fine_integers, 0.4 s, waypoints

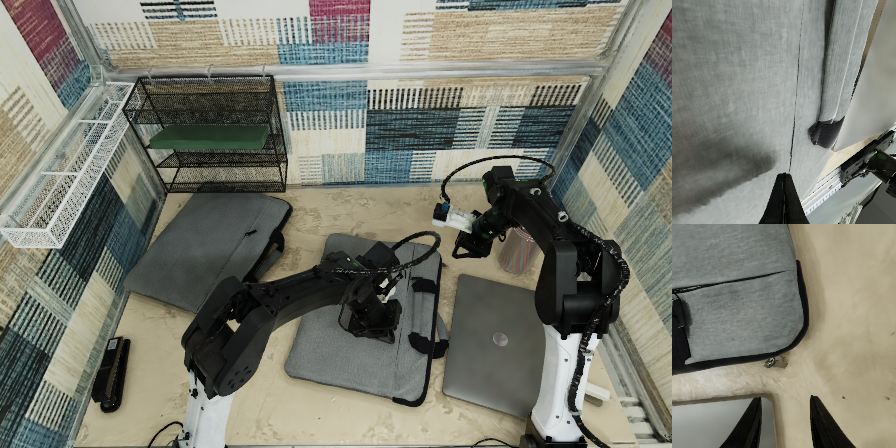R 453 -243 81, 16 36 -92, 91 -42 -1, 34. L 238 -59 64, -18 -45 -87, -19 -85 48, 0. Camera -124 40 876, 64 1 -77, -1 -100 -3
45335,-24335,8087,-24246,-15563,-4853,3402,23835,-5908,6445,26228,-3156,-1778,0

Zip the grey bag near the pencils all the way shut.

46223,-23804,4639,-19177,-21544,-2914,2836,23947,-5827,3804,26138,-3301,-1672,0
